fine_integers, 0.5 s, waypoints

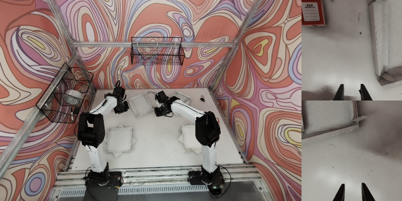R 404 -31 94, 30 25 -92, 35 -93 -14, 24. L 432 231 93, 30 -5 -95, 32 -93 15, 24. Camera -118 37 871, 64 -1 -77, -1 -100 1
40352,-3132,9406,-28548,-4771,-5020,2391,43223,23073,9326,29593,5288,4404,2388

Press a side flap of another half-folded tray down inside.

47130,-8593,8608,-26529,-8711,-5454,2394,49297,21173,7753,29312,7807,5419,2382
